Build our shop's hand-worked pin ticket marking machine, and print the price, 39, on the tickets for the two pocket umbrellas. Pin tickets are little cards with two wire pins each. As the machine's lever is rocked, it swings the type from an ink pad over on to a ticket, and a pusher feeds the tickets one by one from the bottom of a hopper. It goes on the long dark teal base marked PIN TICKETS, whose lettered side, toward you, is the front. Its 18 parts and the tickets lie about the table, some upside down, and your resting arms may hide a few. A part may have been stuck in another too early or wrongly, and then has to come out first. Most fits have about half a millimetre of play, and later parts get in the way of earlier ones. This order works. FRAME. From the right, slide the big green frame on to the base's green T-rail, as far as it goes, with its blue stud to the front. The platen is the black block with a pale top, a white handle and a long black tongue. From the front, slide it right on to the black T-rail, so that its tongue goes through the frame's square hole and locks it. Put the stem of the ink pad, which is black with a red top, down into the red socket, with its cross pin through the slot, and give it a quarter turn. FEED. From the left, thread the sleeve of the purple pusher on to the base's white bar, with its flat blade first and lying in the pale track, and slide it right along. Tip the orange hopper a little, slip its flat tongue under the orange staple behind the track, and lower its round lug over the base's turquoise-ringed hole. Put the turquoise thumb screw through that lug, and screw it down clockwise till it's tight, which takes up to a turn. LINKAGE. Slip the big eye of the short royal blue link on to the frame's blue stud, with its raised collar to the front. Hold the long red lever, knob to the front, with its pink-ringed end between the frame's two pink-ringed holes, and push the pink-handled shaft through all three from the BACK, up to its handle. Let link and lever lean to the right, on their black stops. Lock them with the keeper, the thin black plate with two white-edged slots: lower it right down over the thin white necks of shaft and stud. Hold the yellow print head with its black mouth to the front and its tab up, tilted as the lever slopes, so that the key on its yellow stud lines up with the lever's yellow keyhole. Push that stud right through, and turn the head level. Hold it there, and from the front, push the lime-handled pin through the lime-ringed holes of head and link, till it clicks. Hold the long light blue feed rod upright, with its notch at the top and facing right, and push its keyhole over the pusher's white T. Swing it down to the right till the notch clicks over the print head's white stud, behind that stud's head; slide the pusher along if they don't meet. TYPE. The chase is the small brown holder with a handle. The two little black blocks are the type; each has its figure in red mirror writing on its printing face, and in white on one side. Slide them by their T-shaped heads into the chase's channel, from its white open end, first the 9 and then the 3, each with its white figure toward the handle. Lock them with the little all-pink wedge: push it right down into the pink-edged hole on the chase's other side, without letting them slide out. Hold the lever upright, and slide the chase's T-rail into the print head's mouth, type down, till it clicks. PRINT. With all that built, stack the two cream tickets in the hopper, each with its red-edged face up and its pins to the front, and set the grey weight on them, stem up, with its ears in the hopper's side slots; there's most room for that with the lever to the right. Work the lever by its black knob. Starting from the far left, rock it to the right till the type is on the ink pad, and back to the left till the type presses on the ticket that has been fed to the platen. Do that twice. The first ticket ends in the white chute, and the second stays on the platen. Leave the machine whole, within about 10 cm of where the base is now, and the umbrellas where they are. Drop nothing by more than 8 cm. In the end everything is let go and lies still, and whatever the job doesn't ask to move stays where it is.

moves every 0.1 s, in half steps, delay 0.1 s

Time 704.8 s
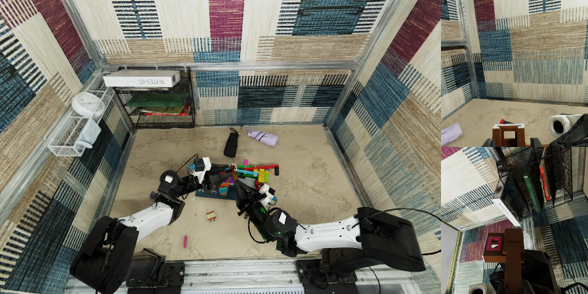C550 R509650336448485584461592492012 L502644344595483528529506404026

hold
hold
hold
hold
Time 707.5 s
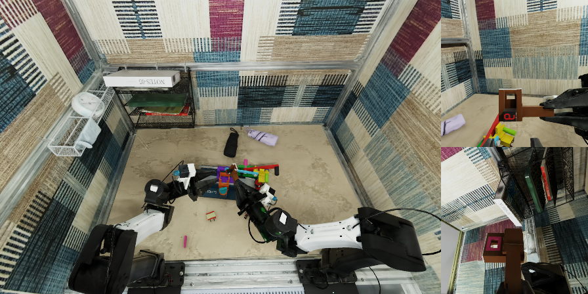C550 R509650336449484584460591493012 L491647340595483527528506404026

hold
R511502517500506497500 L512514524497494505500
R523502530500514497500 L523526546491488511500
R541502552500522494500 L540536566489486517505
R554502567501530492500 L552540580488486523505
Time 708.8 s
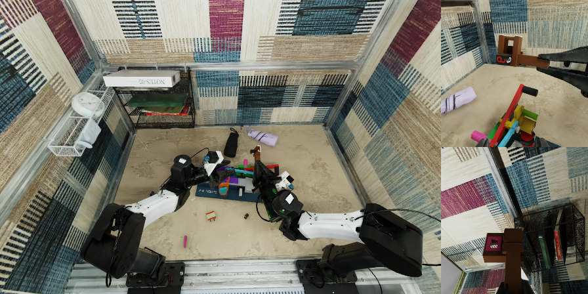C550 R533650359480486597468594507012 L508659358593511536536507407035

R574488553499532490500 L548570520498502541500
R575486552501532492500 L549568514499504543500
R577486548501532492500 L545564507502506543500
R578486546499532490500 L539564503502506543500
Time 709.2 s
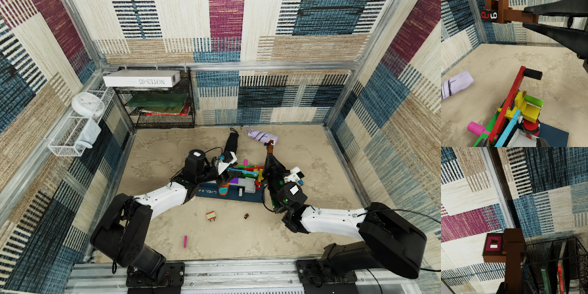C550 R545650366496487599473595512012 L515667360590528534532512406035

R579488543498530491500 L536564499502508543500
R582488538498530491500 L533564493502510543500
R584486534498532491500 L531562490502512543500
R582486532498532491500 L528560487502512540500
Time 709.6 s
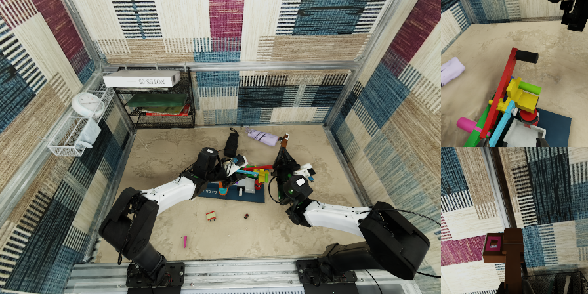C550 R559650372512488598478597515012 L520674359585543531526518405035

R585486530498532491500 L525558484504516541500
R587486526498532491500 L524558479504518541500
R579488522496528493500 L522554479502518540500
R576486519496528493500 L519556473503520544500
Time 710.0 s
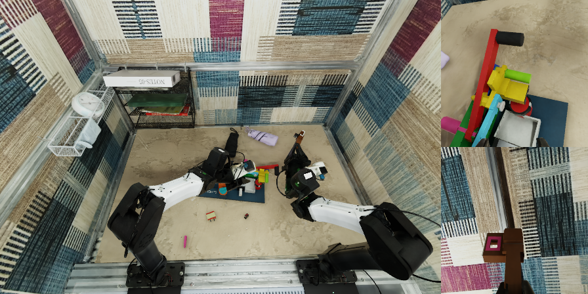C550 R573649376528488595485597517012 L524680357578556526516523404035

R577484516498528494500 L518560466504524549500
R566486513498524494500 L513562460504528551500
R550488510498518494500 L509562455504532554500
R532488507499512496500 L502562453504534554500
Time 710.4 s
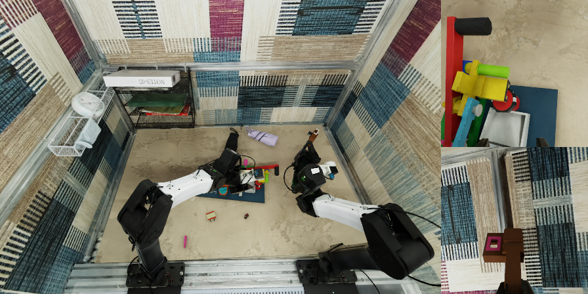C550 R584649377539488591489598517012 L528686353568571520500527404035

R525486508500510497500 L497560450504536554500
R516486507500506497500 L492556447503536553500
R511486507 L486552446503538553500
R505488506 L483546446501540551500
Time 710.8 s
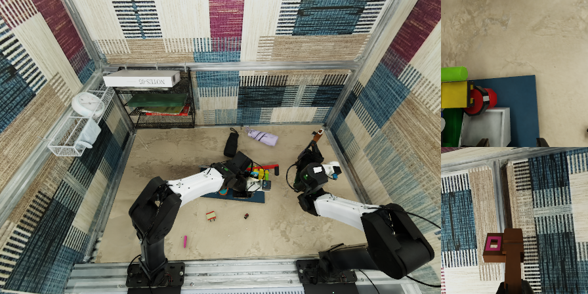C550 R586649377541488590490598517012 L529692347553584512479527406035

R502488506 L480542446501540551500
R502488506 L478538446500542552500
R502488506 L473536444500542552500
R502490506 L469532445499544551500
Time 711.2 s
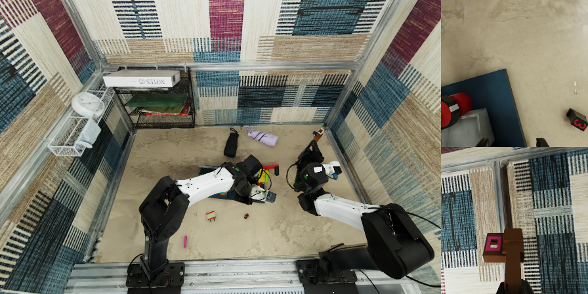C550 R586648378542488590491598518012 L529695341537593507458523412035

R504494505 L466528445497542549500
L469524458497534539500
L472520461496532535500
L473516465496530532500
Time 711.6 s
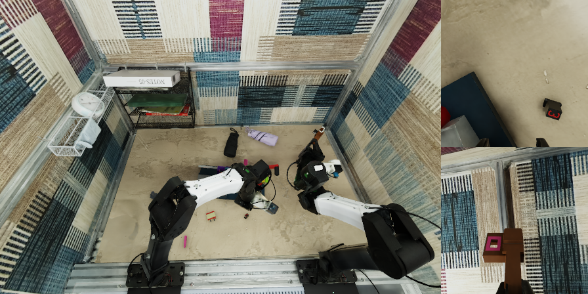C550 R587647378542488590491598518012 L527697336522597503442516420035

L479514466497528531500
L480514464496528529500
L480514464496528529500
L480512470495522525500
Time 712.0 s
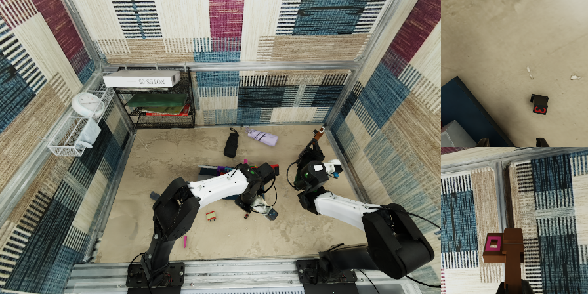C550 R587647378542488590491598517012 L526698333514599503432512427035

L482512473494520524500
L482510473494518524500
L487510475494518521500
L487512475496516519500
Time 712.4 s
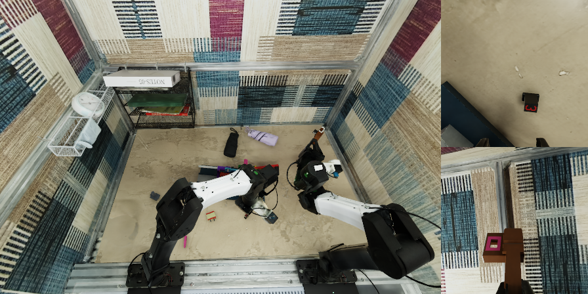C550 R587647378542488590491598517012 L526698331509600502428508431035

L486512478494514518500
L487510482494510515500
L489510483493508514500
L489510483495508512500
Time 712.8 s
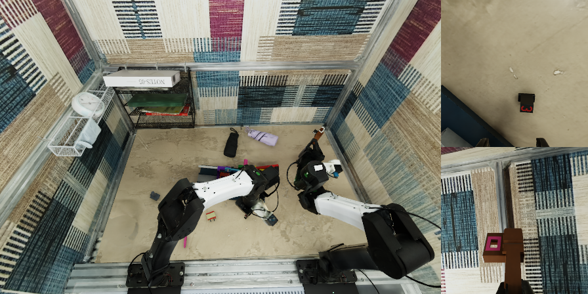C550 R587647378542488590491598517012 L525698331506600502426506433035

L490510485496508511500
L491506486496506508500
L495502494
hold
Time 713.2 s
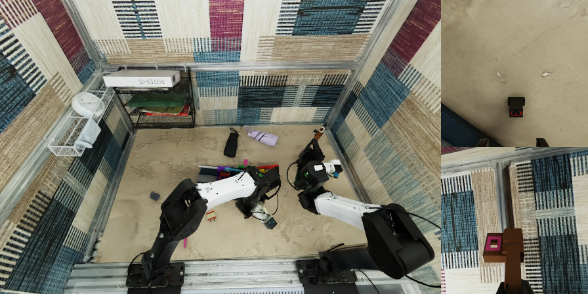C550 R587647378542488590491598517012 L524699328501600499423501436035

hold
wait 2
L501512507502496499500
L502526512
L502538512503494497500
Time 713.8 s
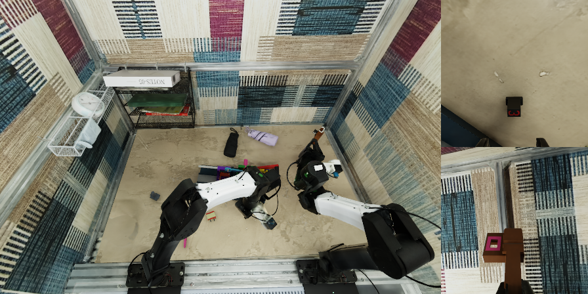C550 R587647378542488590491598517012 L524699329502600500423501436035

L499546508
L498540504
L500534506
L501528507
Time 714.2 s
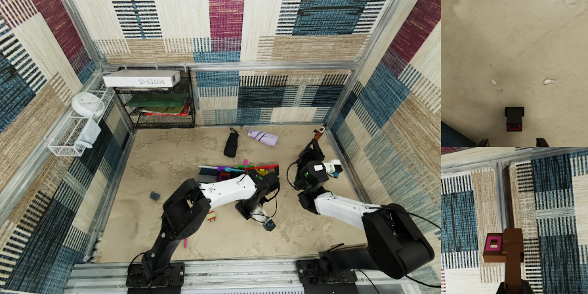C550 R587647378542488590491598517012 L524705329501600500423501436035

L498530504500496500500
L497530503
L497524503
L494524502
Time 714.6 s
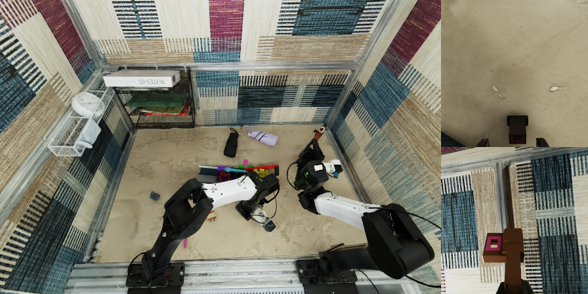C550 R587647378542488590491598517012 L525708329501600500423501436035

L493524501
L493524501
L493518501
L495514504
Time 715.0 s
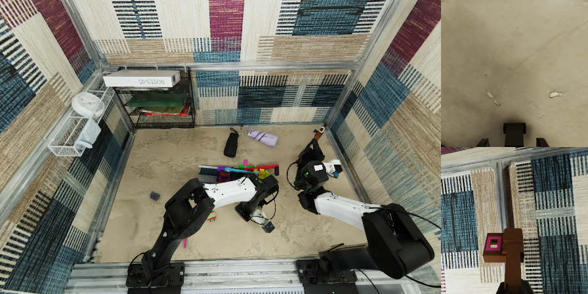C550 R587647378542488590491598517012 L524709329501600500423501436035

L494512502
L494512502
L494510502500496503495
L494508502500496503495
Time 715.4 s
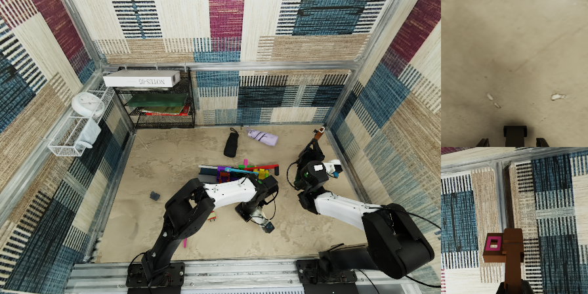C550 R587647378542488590491598517012 L524710328501600500423501436034

L497504503500496500490
L497502503500496500490
L498500501500498500490
L501498502500498500493
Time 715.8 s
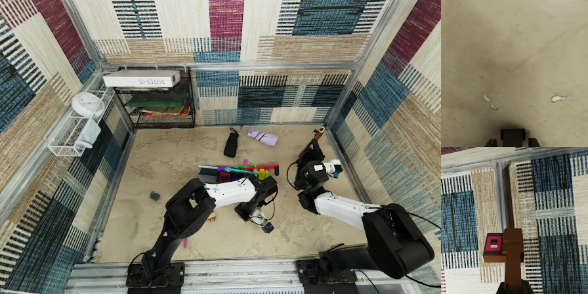C550 R587647378542488590491598517012 L523711329501600500424500435020

hold
hold
hold
hold
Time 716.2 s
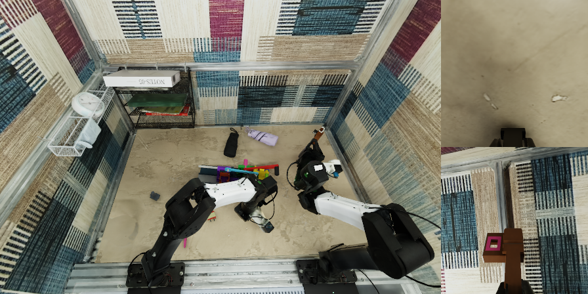C550 R587647378542488590491598517012 L523711329501600500424500434017

hold
L500498500500502500495
L500498500500502500495
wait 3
L500498500500500500495
L500498500500500500505
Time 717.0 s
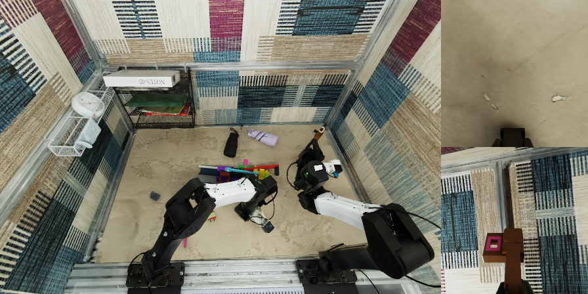C550 R587647378542488590491598517012 L523711329501600500424500434014

hold
hold
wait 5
L500480500
L499462498
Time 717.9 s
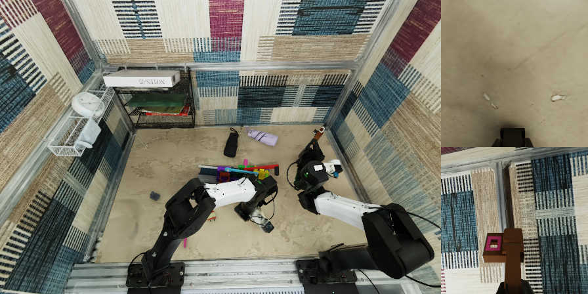C550 R587647378542488590491598517012 L523711329500600500424500434014

L506442500502500496500
L510430502505500490500
L514412504507496481500
L516394507510492471500
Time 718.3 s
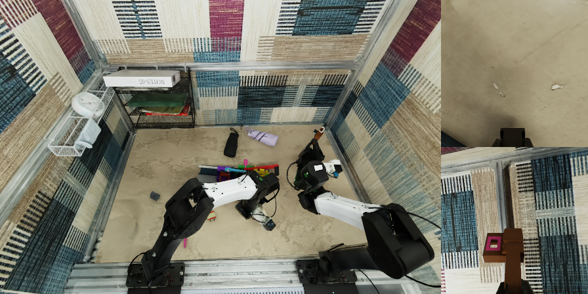C550 R587647378542488590491598517012 L525705330501600500425501434014

L516404507510492471500
L514404514503484463500
L508410519498476460500
L502412524492468454500
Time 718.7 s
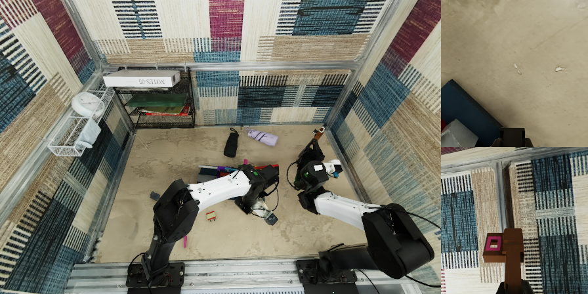C550 R587647378542488590491598517012 L525692332514599504429513431014

L498412523490464451500
L499420517487464451500
L500428516484466450500
L500430516483466449500
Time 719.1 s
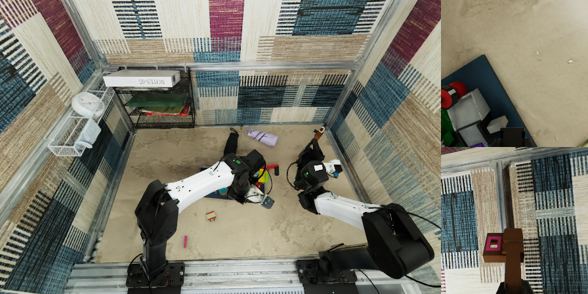C550 R587647378542488590491598517012 L521681337531595505447522418014

L499430517483466449500
L496422517483468446500
L496414517486468444500
R485500497500496500500 L493410514486470444500
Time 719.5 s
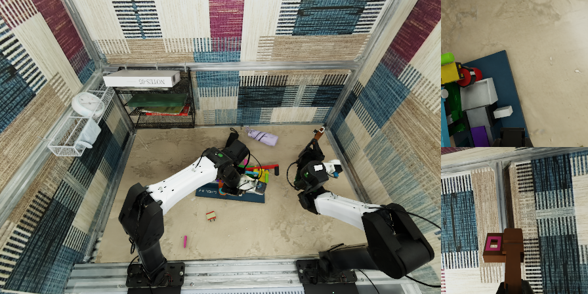C550 R587647378542488590491598517012 L517673342548588505468522408014

R469500497500492500500 L492408512488472442500
R442500494500484500500 L489406509488476442500
R417500492500476500500 L487406506489478441500
R433500492500480500500 L497424503494486453500
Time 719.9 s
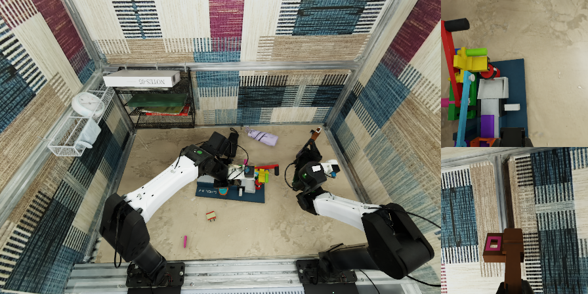C550 R580647378536488592490598517012 L511663345564576509489521403014

R433500489500480500500 L499426498495488454500
R430500486500480500500 L496426498497490456500
R418500483500476500500 L487426498497490456500
R413500477500474500500 L482416497498490454500
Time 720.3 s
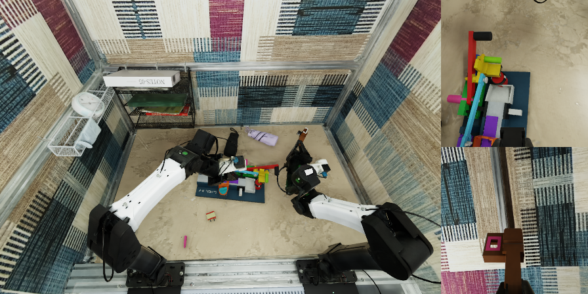C550 R568647376525488596488598516012 L507656346574566512502516401014

R416500474499474498500 L481412493498492452500
R417500473499474498500 L481414490498492452500
R419500469499474498500 L476414484500494453500
R418500465499474498500 L475410479501496452500
